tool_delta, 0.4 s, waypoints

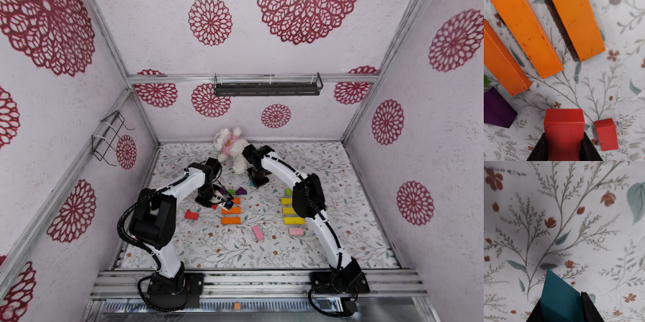R 62 839 551, -5 100 9, 47 10 -88, 28. L -149 810 431, 1 100 3, -46 3 -89, 29. Camera 887, -1 77 64, 100 1 0

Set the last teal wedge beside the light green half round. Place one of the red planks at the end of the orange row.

R547540457502502532494 L576536488496501467493
